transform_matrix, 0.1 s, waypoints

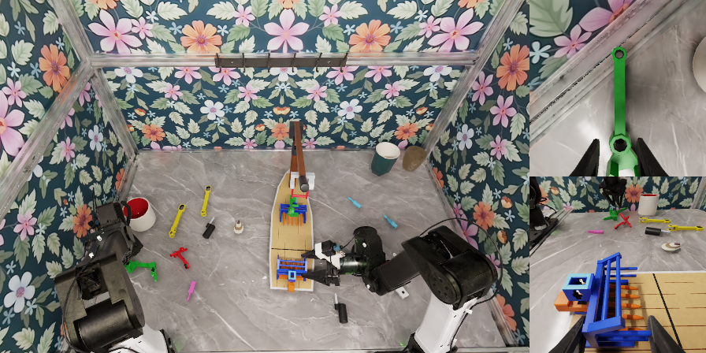R 245 -51 59, 7 96 -26, 100 -8 -1, 55. L 286 489 51, 23 37 -90, 77 -64 -7, 35. Camera -107 72 900, 63 -1 -78, -1 -100 0
right matrix: 0.025 0.997 0.074 0.245 0.256 -0.078 0.964 -0.051 0.966 -0.006 -0.257 0.059; gripper: 0.055
left matrix: 0.602 0.766 0.227 0.286 0.673 -0.640 0.371 0.489 0.429 -0.070 -0.901 0.051; gripper: 0.035

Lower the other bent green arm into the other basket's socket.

right matrix: 0.023 0.997 0.076 0.246 0.256 -0.079 0.963 -0.052 0.966 -0.002 -0.257 0.059; gripper: 0.043
left matrix: 0.597 0.764 0.244 0.291 0.667 -0.642 0.379 0.494 0.446 -0.064 -0.893 0.054; gripper: 0.037
